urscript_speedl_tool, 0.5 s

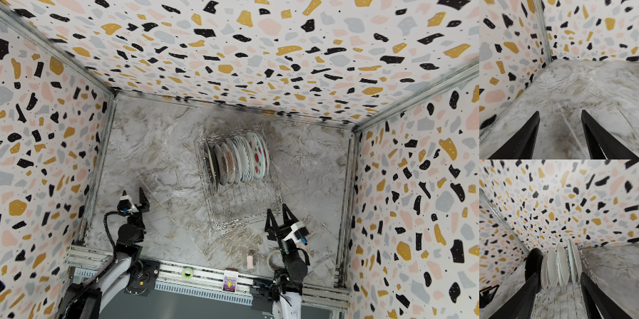R 126 847 -67, -26 -3 97, 87 42 25, 58. L -440 1005 -7, -22 22 95, 97 10 20, 59. Camera 1119, 0 99 12, 100 0 0

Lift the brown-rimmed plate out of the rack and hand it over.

speedl(in_tool([-0.084, -0.217, 0.106, -0.27, -0.17, -0.57]), a=5) # right
rq_move(145) # right
speedl(in_tool([0.101, 0.011, -0.028, -0.29, 0.10, 0.96]), a=5) # left
rq_move(147) # left
